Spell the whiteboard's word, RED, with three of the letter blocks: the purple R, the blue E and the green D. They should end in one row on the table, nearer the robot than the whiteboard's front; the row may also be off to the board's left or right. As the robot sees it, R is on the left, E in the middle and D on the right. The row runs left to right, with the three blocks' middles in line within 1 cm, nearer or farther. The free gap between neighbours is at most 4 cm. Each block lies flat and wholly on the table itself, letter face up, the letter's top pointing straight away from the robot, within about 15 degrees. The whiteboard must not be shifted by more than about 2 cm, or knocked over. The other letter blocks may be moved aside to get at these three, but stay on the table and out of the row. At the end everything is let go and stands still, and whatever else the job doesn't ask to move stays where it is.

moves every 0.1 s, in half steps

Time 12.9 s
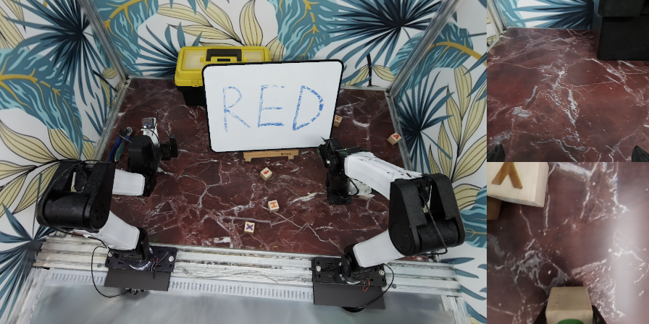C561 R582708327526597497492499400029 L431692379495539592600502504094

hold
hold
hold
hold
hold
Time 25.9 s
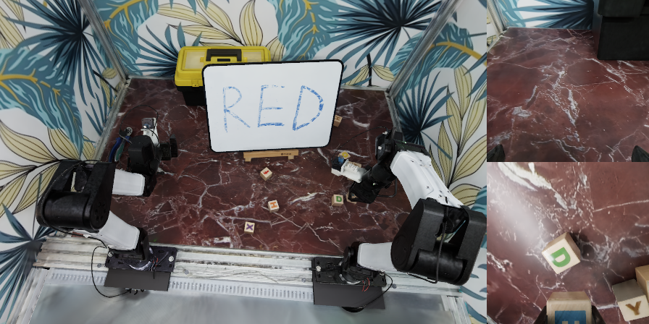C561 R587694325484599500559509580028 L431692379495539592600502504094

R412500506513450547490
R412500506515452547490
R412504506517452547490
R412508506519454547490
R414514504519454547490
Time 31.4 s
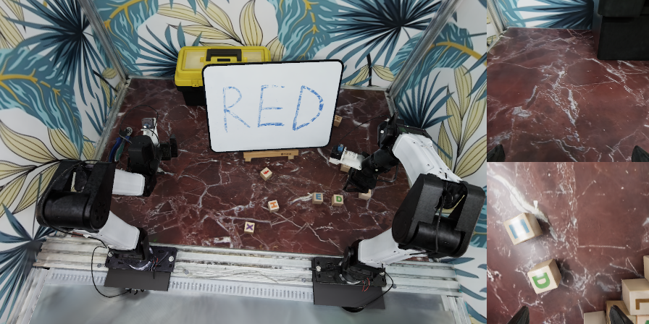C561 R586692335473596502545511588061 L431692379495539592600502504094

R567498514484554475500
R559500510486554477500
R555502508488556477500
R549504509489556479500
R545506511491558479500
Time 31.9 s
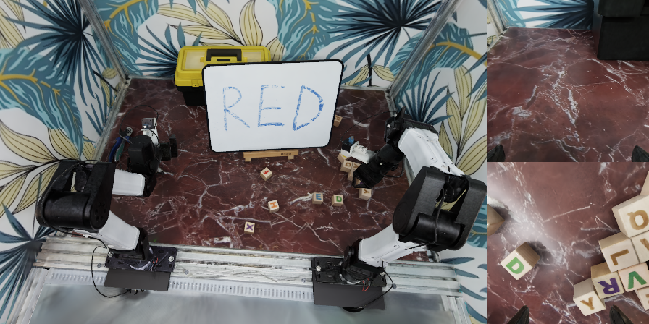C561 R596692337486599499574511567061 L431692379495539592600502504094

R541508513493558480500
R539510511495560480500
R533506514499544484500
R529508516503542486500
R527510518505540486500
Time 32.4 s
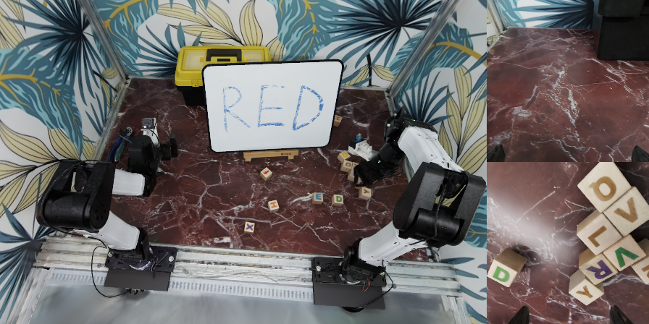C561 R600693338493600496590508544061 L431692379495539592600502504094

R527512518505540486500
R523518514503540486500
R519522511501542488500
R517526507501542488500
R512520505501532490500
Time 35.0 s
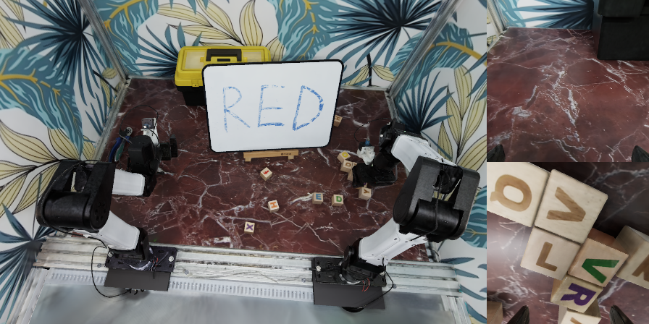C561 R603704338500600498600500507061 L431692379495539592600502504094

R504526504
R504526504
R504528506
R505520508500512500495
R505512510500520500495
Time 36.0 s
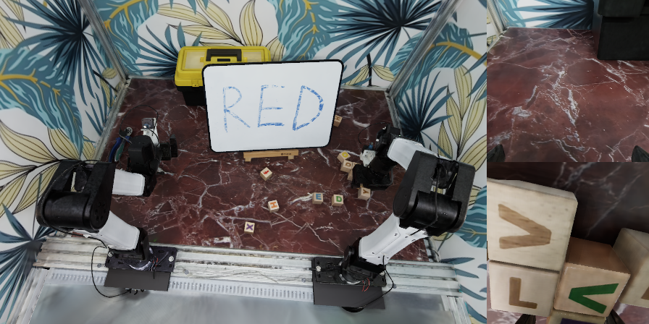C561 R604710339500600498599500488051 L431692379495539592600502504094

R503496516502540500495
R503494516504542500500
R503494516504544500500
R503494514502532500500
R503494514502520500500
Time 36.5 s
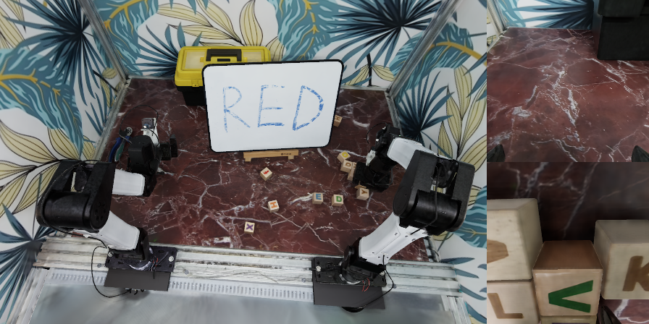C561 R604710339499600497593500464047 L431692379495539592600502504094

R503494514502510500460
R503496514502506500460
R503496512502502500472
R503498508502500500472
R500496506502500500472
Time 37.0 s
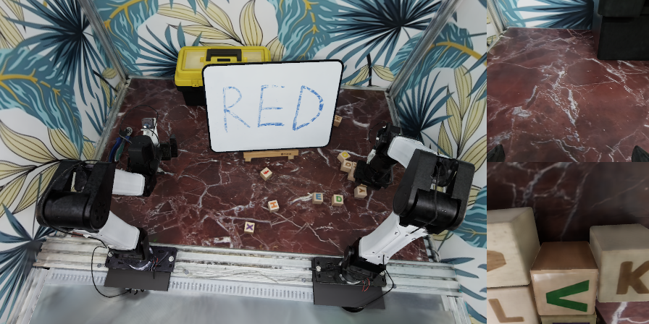C561 R604710340500600498592499461029 L431692379495539592600502504094

R500490506
R500482504
R500476502
R498470496
R498460494
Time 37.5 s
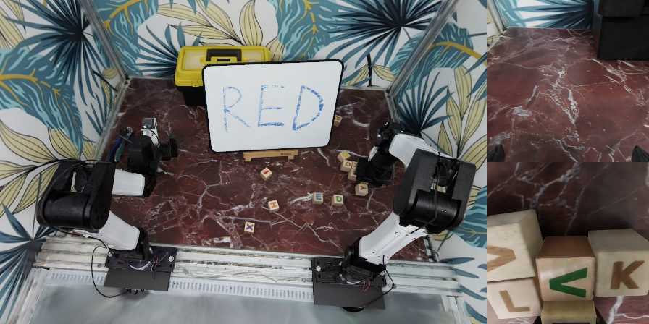C561 R605707341500600498592500460029 L431692379495539592600502504094

R498452494
R498436494
R497428492
R495444488
R495466484
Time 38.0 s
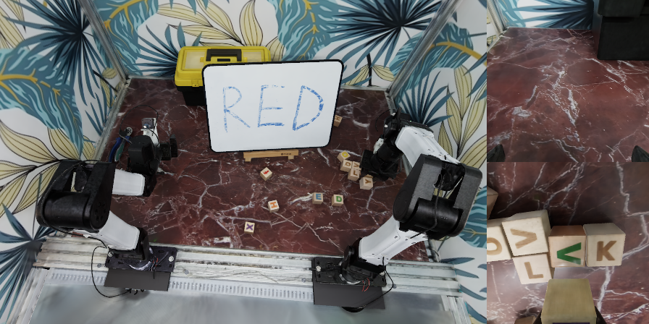C561 R605698343500600500592500460029 L431692379495539592600502504094

R495484482
R495490486
R497490490
R497490492
R498490494
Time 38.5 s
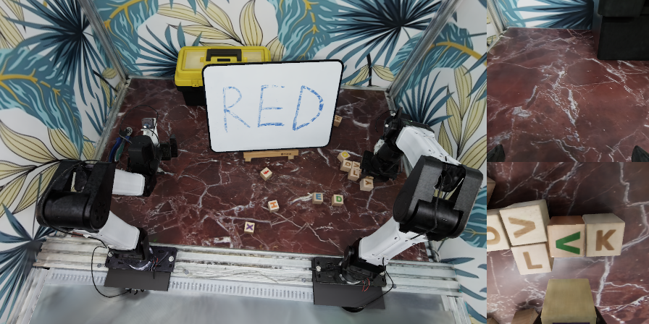C561 R604697341500600498592500460029 L431692379495539592600502504094

R498492496
R500498496
R500502498
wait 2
R515504485500490500490
R530506470500480500490
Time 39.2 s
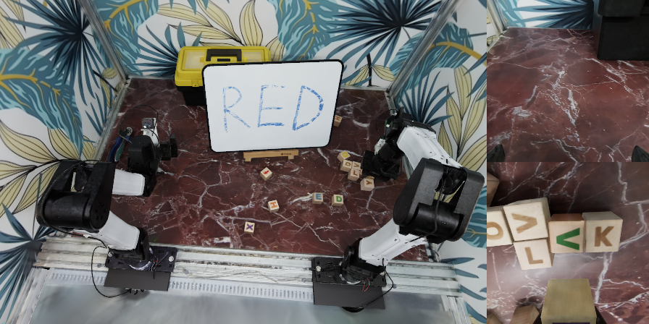C561 R605696340500600498593500462029 L431692379495539592600502504094

R539512461500472500490
R542516465500468500490
R531522478502464500490
R523528488502462500490
R516532495504460500490
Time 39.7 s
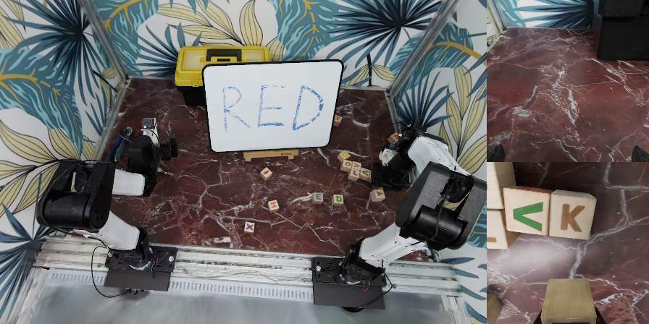C561 R611699333499600497597500478029 L431692379495539592600502504094

R510532503504462498490
R506534506504470498490
R507534508504480500490
R505536508502488500490
R504536506500492500490
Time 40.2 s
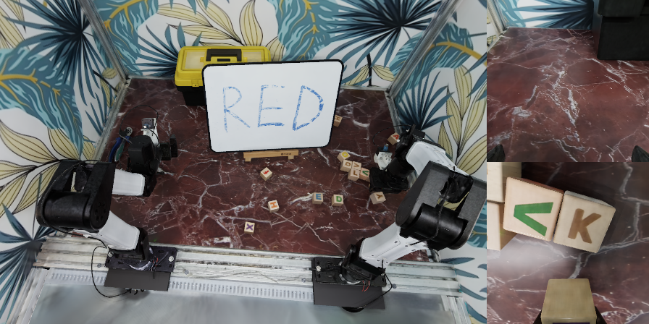C561 R612703333500600499600500491029 L431692379495539592600502504094

R502534504
R502532504
R502532504
R502534502
R502528500
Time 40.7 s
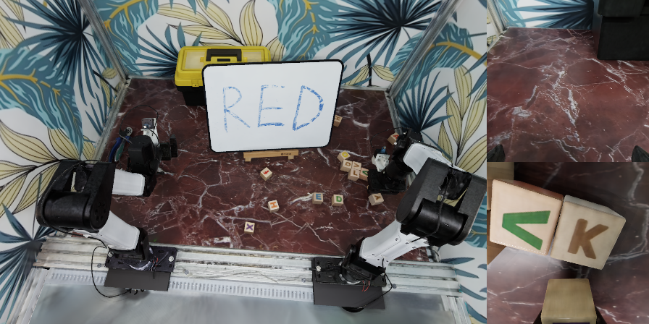C561 R612707333500600499600500492029 L431692379495539592600502504094

R502522502
R502516502
R500516500
R500516500
R500516498
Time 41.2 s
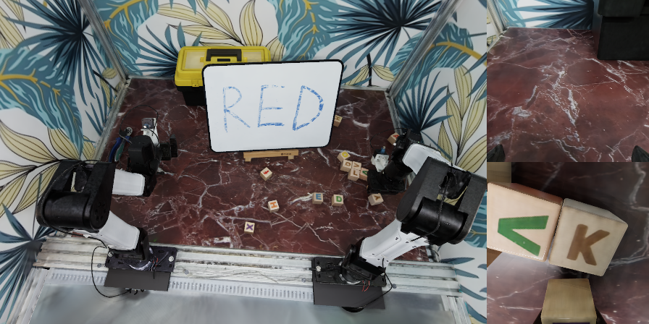C561 R612708334500600499600500493029 L431692379495539592600502504094

R500514498
R500508498
hold
hold
hold
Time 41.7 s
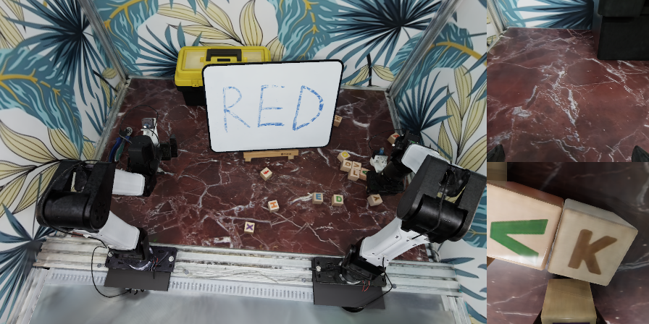C561 R612709333500600498600500493029 L431692379495539592600502504094

hold
hold
R500500498500502500520
R500500498500502500520
R500500500500502500518
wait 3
R501500510
R501500518
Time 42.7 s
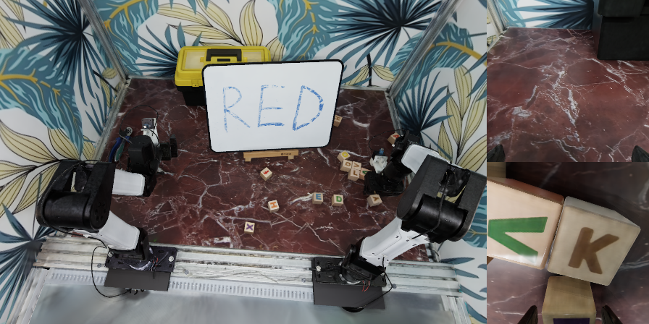C561 R612710333500600498600500493048 L431692379495539592600502504094

R502498526
R504494534
R506490530
R501492520
R499494512502500500460
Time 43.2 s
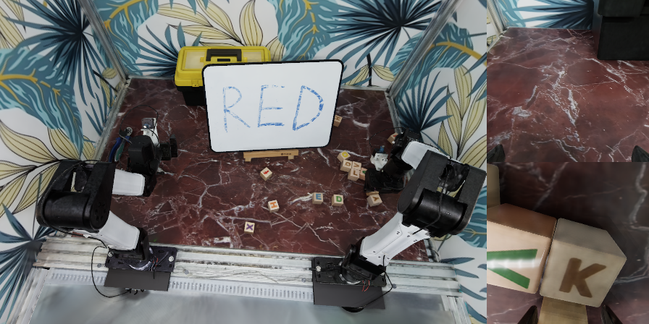C561 R613710336500600498600500492038 L431692379495539592600502504094

R499494510502500500460
R499494510502500500472
R499494510502500500473
R499494510502500500473
R498488506
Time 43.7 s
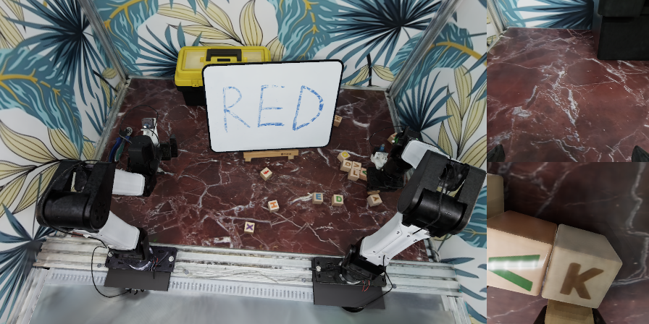C561 R613710337500600499600500492029 L431692379495539592600502504094

R498482500
R498476498
R496470496
R498458496
R496448496
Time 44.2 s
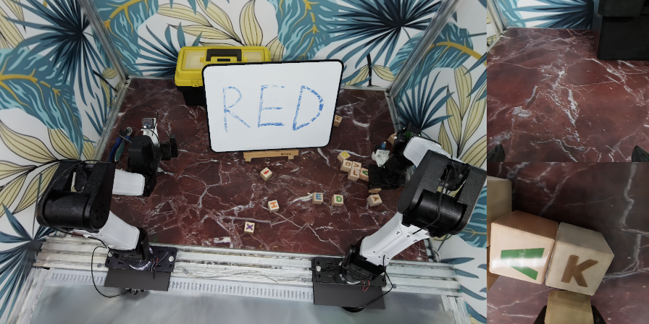C561 R613707337500600497600500492029 L431692379495539592600502504094

R498434498
R498424496
R495444492
R493466488
R493484484
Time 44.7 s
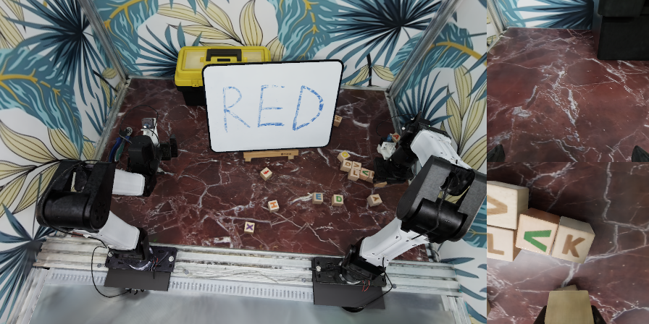C561 R614697338500600499600500492029 L431692379495539592600502504094

R493488488
R495488492
R498488496
R498490498
R498494498
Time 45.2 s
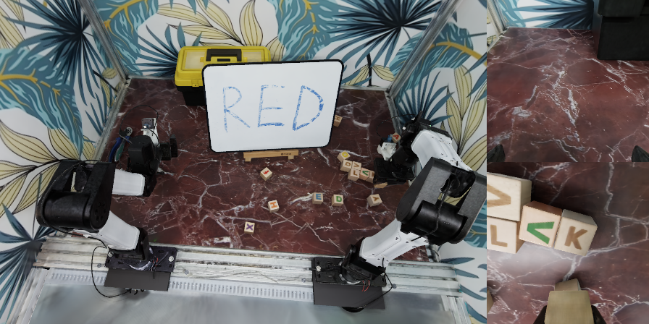C561 R613696337500600498600500492029 L431692379495539592600502504094

hold
hold
hold
hold
R476502496498482500490
R451500493498466500490
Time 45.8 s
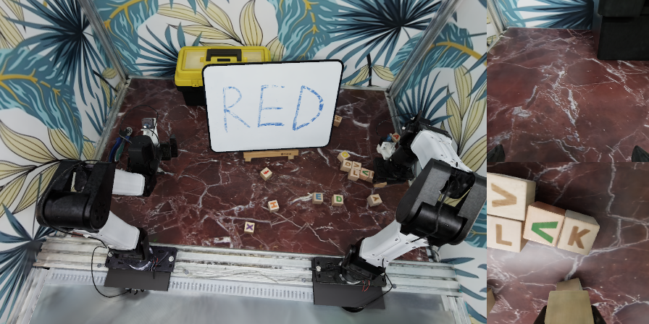C561 R613696337500600499600500493029 L431692379495539592600502504094

R429500489498452500490
R425500485498448500490
R427502483498446500490
R427504483498446500490
R427504483498444500490
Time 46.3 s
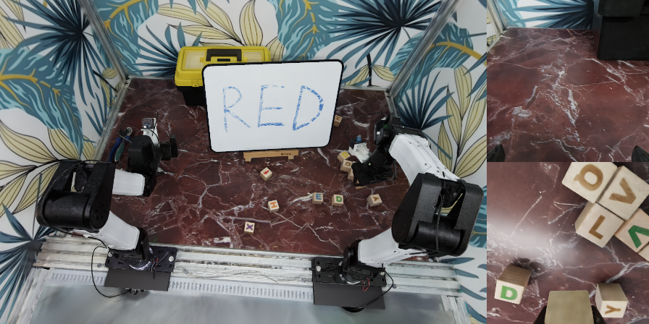C561 R595695336500600500596500528029 L431692379495539592600502504094

R427504485498444498490
R427504485498446498490
R429504485498446498490
R431504483496446498490
R433504483498446496490
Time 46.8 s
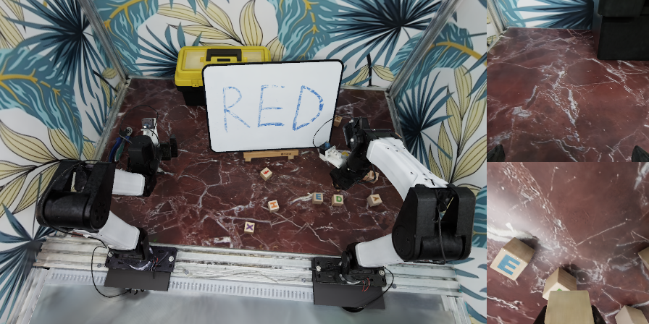C561 R578694334500600500579500561029 L431692379495539592600502504094

R433506483498446496490
R433506483498446496490
R435504486498448496490
R435504488498448496490
R437506490498446496490
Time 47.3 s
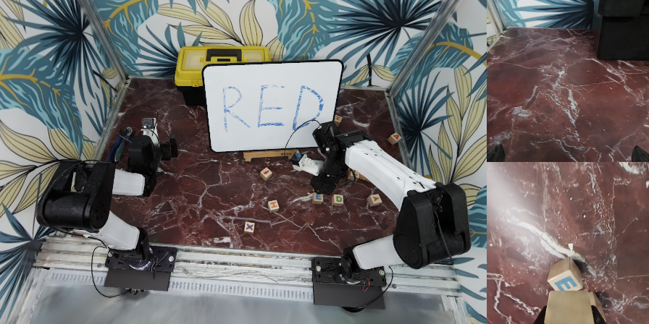C561 R564694331499600500556501583029 L431692379495539592600502504094

R437510494498446494490
R446518500500446494490
R452524503502446496490
R469530510502446496490
R481538513504444498490
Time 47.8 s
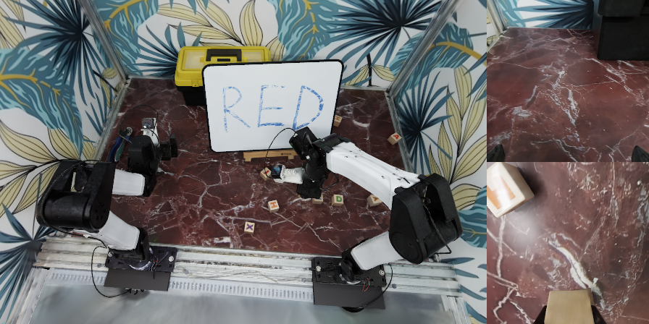C561 R551697328500600498523502597029 L431692379495539592600502504094

R493542513502458496490
R501544510502472496490
R503542508502484496490
R503542508502490496490
R503540508502494496490
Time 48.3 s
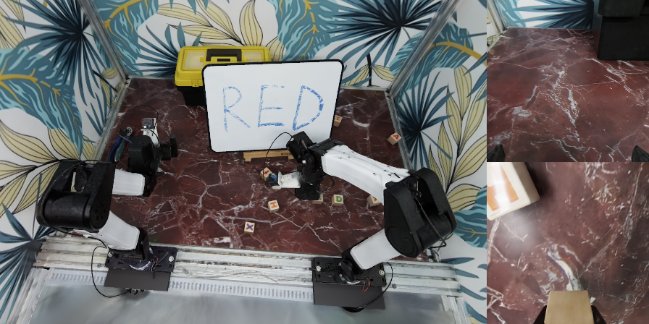C561 R551702329500600499510501599029 L431692379495539592600502504094

R503538508502494496490
R502534506502496496490
R504532506500496496490
R504532506500496496490
R504534504500496496490
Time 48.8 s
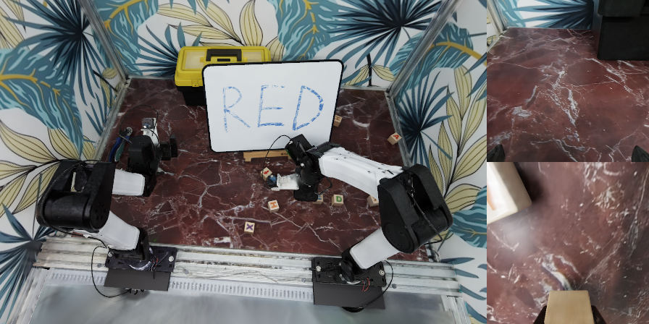C561 R550706329499600500510500600029 L431692379495539592600502504094

R506528504500496496490
R506522504500496496490
R504518504500496496490
R506518502500496494490
R508518499498496494490
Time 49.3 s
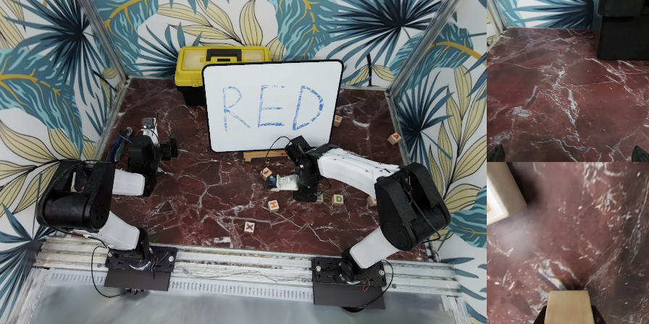C561 R550708330500600500509500600029 L431692379495539592600502504094

R506514500498496496490
R504508500
hold
hold
hold
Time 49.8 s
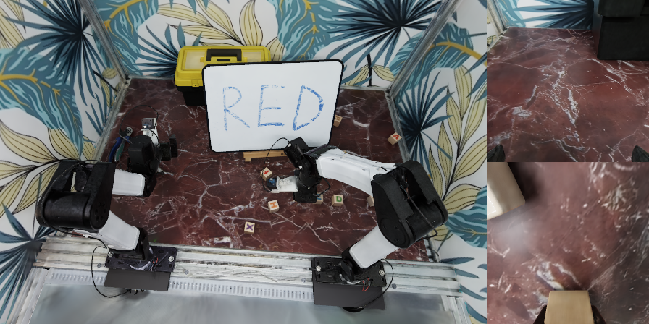C561 R551709330501600500507500600029 L431692379495539592600502504094

hold
R502500500500502500533
R500500500500502500533
R500500500500502500528
hold
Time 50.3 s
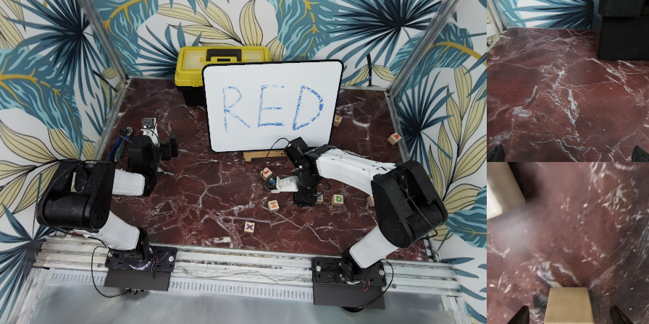C561 R551709330501600500507500600061 L431692379495539592600502504094

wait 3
R500490500
R500478500
R500468500
R500456502
R502430506502500500505
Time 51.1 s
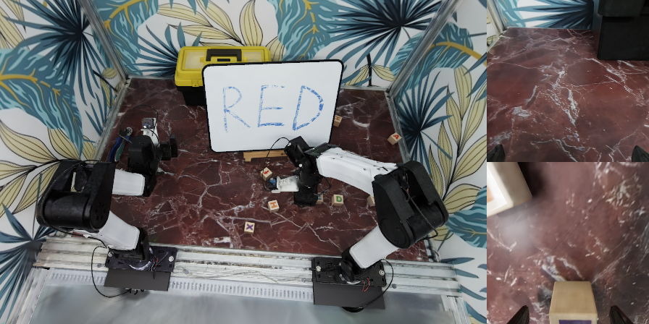C561 R551707329502600498507502600062 L431692379495539592600502504094

R504410506504500502505
R538402505502500502522
R572406501500500500520
R594426498496498498519
R588442494496494498509
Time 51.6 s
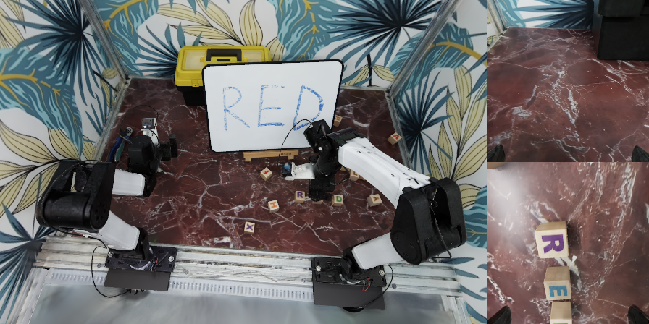C561 R562693332501600501512499599091 L431692379495539592600502504094

R572454493496488498505
R546466493498488500500
R536466498500488500500
R532468500502488502500
R532466502502490502500
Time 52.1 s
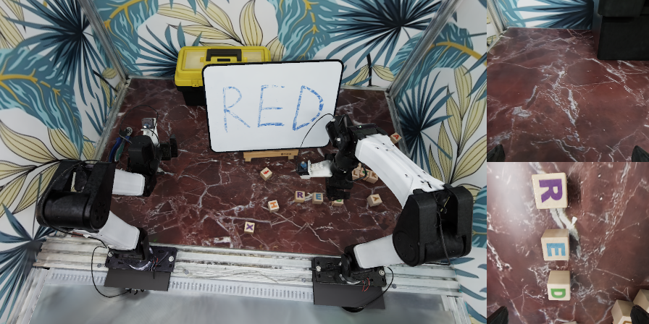C561 R572690332502600498510502599093 L431692379495539592600502504094

R528468502504492502500
R520470501504492502500
R516472501504494502500
R516472501504494502500
R516472503504494502500
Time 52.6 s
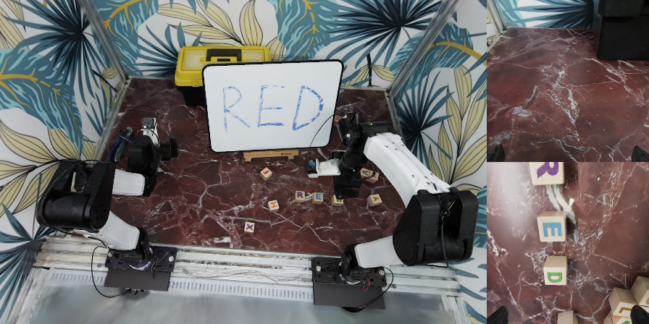C561 R577688332502600498509502600093 L431692379495539592600502504094

R516472501504494502500
R514474501504496502500
R508476501
R502476500504496502500
R498478500504496502500
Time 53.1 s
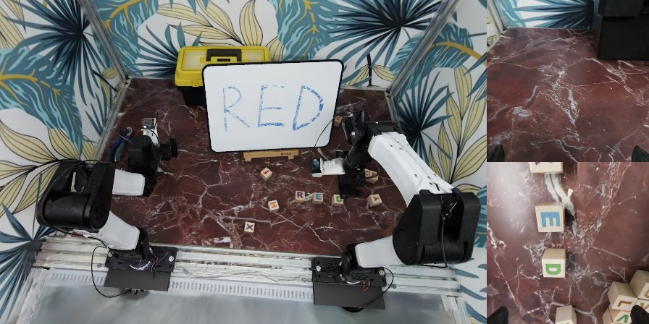C561 R579687332502600498509502600093 L431692379495539592600502504094

R498478500
R498478500
R498478500
R498482500
R498490498
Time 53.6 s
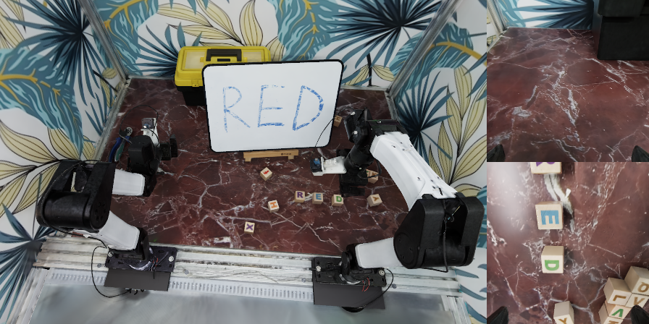C561 R579684333502600500508500600093 L431692379495539592600502504094

hold
hold
hold
hold
hold
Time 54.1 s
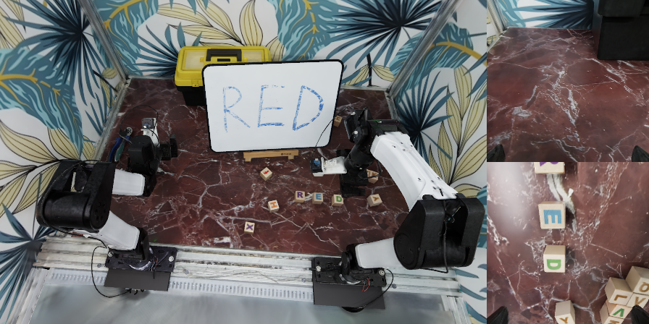C561 R579684332502600499507501600093 L431692379495539592600502504094

hold
hold
hold
hold
hold
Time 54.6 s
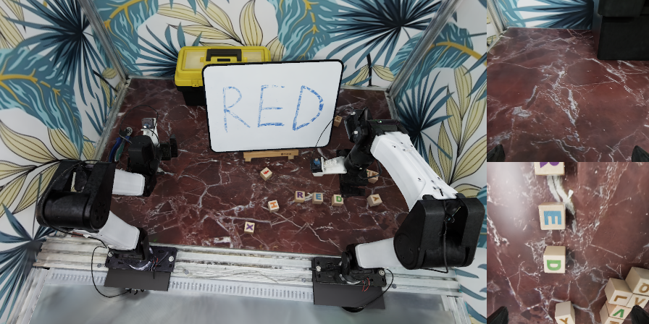C561 R579684332501600499507501600093 L431692379495539592600502504094

hold
hold
hold
hold
hold
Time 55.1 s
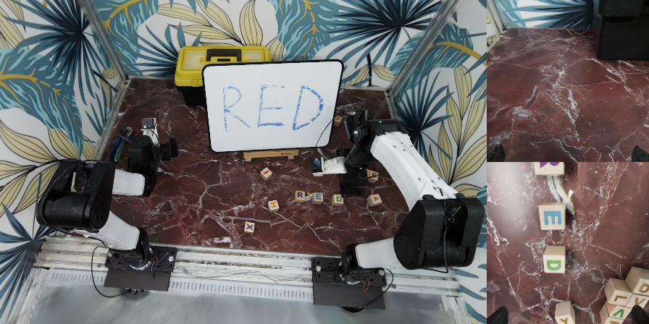C561 R579684332501600499507501600093 L431692379495539592600502504094

done
